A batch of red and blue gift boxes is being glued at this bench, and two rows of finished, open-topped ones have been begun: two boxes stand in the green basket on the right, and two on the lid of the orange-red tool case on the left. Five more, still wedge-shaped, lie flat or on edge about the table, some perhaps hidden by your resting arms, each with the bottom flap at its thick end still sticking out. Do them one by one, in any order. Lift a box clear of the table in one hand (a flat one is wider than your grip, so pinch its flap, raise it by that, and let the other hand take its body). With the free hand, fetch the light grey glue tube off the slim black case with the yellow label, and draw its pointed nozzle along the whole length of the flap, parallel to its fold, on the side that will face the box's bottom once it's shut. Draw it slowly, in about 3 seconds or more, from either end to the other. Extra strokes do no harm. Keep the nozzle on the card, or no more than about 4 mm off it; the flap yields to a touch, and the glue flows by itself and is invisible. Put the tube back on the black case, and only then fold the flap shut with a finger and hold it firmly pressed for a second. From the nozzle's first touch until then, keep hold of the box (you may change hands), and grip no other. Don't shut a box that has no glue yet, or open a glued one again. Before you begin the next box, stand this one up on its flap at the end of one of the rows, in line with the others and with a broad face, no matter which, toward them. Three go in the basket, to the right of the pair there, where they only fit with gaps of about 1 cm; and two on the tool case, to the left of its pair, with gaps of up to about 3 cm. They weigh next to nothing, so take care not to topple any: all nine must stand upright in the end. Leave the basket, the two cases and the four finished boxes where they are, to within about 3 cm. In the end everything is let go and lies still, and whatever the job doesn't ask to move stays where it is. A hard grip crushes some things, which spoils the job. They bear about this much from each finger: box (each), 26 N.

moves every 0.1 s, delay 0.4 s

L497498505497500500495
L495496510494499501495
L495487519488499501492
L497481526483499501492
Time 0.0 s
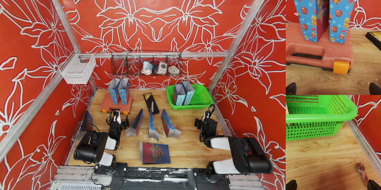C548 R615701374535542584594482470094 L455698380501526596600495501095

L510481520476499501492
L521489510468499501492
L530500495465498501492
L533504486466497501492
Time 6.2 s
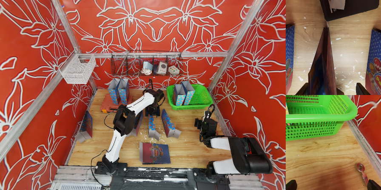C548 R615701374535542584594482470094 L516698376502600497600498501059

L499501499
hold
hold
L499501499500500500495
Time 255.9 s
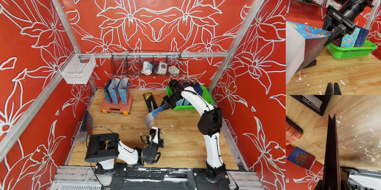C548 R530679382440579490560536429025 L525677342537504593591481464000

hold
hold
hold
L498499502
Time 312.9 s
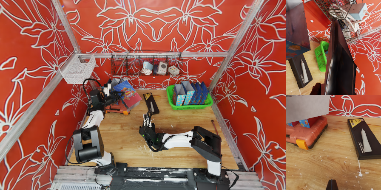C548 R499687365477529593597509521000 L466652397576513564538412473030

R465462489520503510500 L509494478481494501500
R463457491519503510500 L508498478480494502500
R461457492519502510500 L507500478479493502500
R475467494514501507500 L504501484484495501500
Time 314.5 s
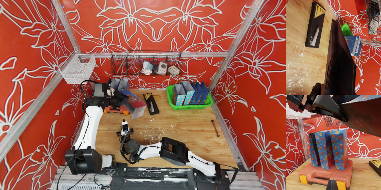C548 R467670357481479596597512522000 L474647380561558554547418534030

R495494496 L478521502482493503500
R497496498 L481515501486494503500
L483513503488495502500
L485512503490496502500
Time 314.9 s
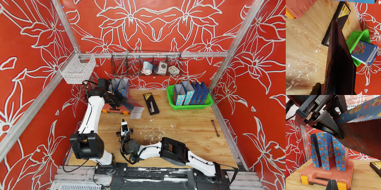C548 R466669356479478595596511524000 L468658384553575539547435560030

L487510501491497501500
R501502501 L488508500492497501500
L491506499493497501500
L491506499493497501500
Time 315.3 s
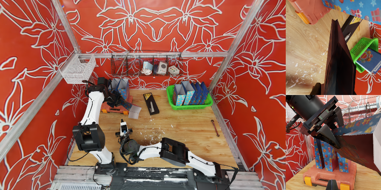C548 R464668355478477595596512526000 L464662386550580533546443569030

L491506500493498501500
L490507501493497501500
L491506500494497501500
L492505497495498500500
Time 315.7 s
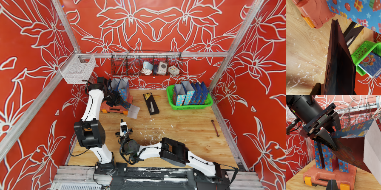C548 R464668355478477595596512526000 L462664387548582531546447571030

L494502496496498500500
L495501496496498500500
L496501496496498500500
L496502496496498499500
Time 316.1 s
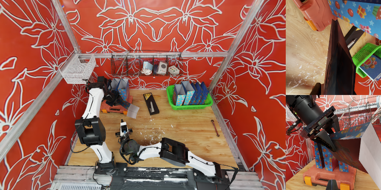C548 R464668355478477595596512526000 L460665389547583529546449573030

L496502497496498499500
L497502497497499499500
hold
hold
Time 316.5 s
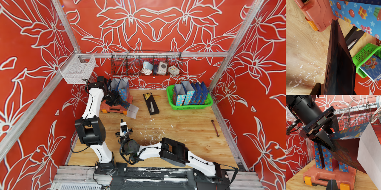C548 R464668355478477595596512526000 L460665388547584529545449573030

hold
hold
hold
R502498503
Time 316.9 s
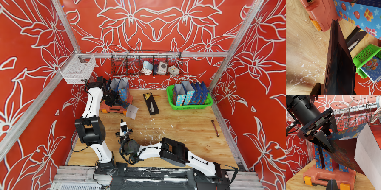C548 R464668355478477595596512526000 L459666387547584526544452576030

R504496506
R507492511500499499500
R510488514
R514484514
R517473511
R519465503501497503500
R520464498501497504500
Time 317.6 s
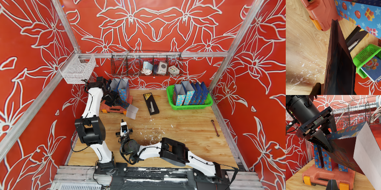C548 R466671357478478595596509525000 L459666387547584526544452576030

R520467498501497504500
R521470501501497504500
R521470506501498504500
R521469510501498504500
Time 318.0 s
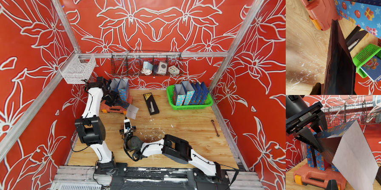C548 R471669360478479595597507524000 L459666387547584526544452576030

R517468514501498504500
R513470516501497503500
R508475514499493501500
R504479511497489499500
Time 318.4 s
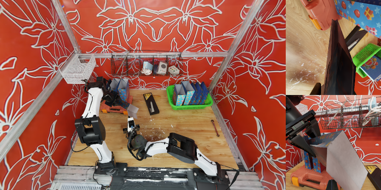C548 R477665361478479595597507524000 L459666387547584526544451576030

R501482505495484498500
R498484501493480497500
R496487499492477496500
R495490499490476495500
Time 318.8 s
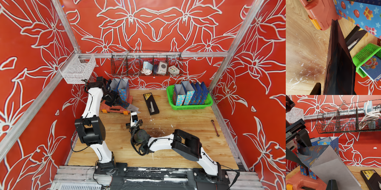C548 R481660366477480595597508525000 L459666387548584527544451575030

R495493498490476494500
R495496496489476493500
R495497495489476493500
R495498494489476493500
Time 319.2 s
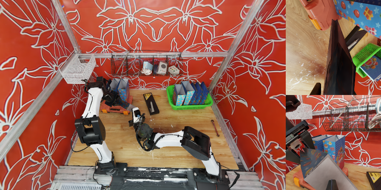C548 R481657369460488591591506541000 L459666387547584527544451575030

R496497493489476493500
R497497492488476494500
R497495492490479495500
R496491492491481497500 L502500499
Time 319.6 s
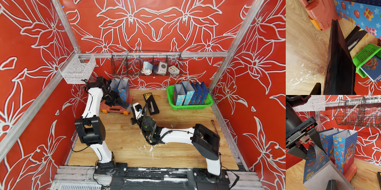C548 R480656370444498583583504556000 L459666387547584527544451575030

R496487492494487499500 L502500499
R497486491497491501500 L504500498
R498485492498494502500 L504500497
R499484494499496503500 L504500498
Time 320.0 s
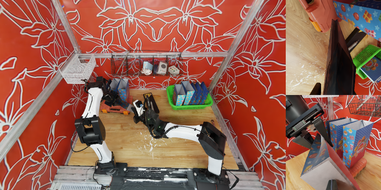C548 R480659372430511571572504570000 L458666388546584527544451575030

R498484496499496503500 L503500498
R496484497499497503500 L503500498
R493485499500497503500 L503500498
R489486501500497504500 L503500498
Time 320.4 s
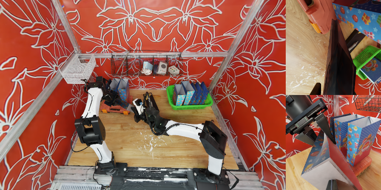C548 R479660372426516566567505574000 L458666388545584528544451575030

R488486504500497504500 L503500498
R486487504501497505500 L505500497
R489487502501497505500 L507501494497501499500
R490486499501497505500 L509501492496502498500
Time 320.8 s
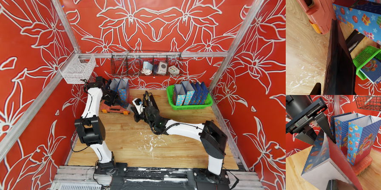C548 R479659372426517565567505574000 L457666389545584529544451575030

R492485497501497505500 L510501490495502497500
R492485497501496505500 L511501489495502497500
R492485496501496506500 L511502489495502497500
R492485496501496506500 L511502489495502497500
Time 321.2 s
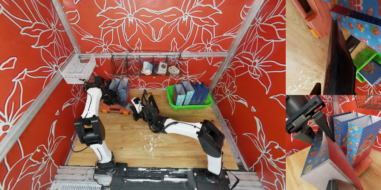C548 R477660375427518566568505574000 L455666391543584532544449574030

R492485496501496506500 L511502489495503497500
R492485496501496506500 L511502489495503497500
R492485496501496506500 L511502489495502497500
R492485496502497505500 L511502489495502497500
R492485496502497505500 L511502489495502497500
R492485496502496505500 L511502489495503497500
R493485496502496505500 L511502489495503497500
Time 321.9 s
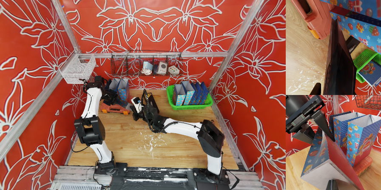C548 R477660375427519566568505573000 L455665391543584532543449574030

R493485495502496505500 L511502489495503497500
R500484490502496505500 L511502489495502497500
R507482485502497505500 L511502489495502497500
R515481480502497505500 L511502489495502497500
R520479477502497505500 L510501491496503497500
R521478478502498505500 L505500495498501498500
R515481483501498504500 L498500501
R514484486501499504500 L492501506503498503500
R513486487501499503500 L489502509504498504500
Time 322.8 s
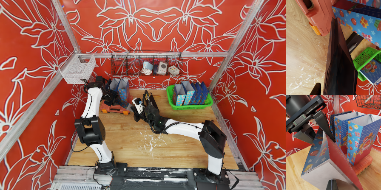C548 R480660372426518565567506574000 L458666388545584528544451575030

R515486486501500503500 L489501509504498505500
R514483487501500503500 L490501509504498504500
R514482487501500504500 L492501507503498504500
R513483487501500504500 L493501505502499503500
